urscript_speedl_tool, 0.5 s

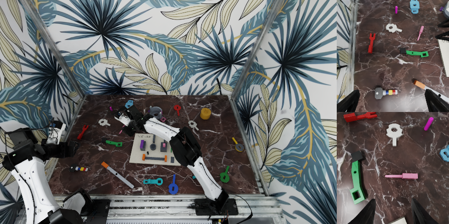R -240 805 511, -60 74 30, 42 -2 91, 52. L -449 666 331, 7 77 63, 100 -2 -9, 92. Camera 890, 1 79 62, 100 -1 0

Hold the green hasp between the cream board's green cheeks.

speedl(in_tool([0.021, -0.091, 0.041, 0.15, -0.05, -0.16]), a=5) # right
rq_move(137) # right
speedl(in_tool([0.000, 0.000, 0.000, 0.00, 0.00, 0.00]), a=5) # left
rq_move(0) # left
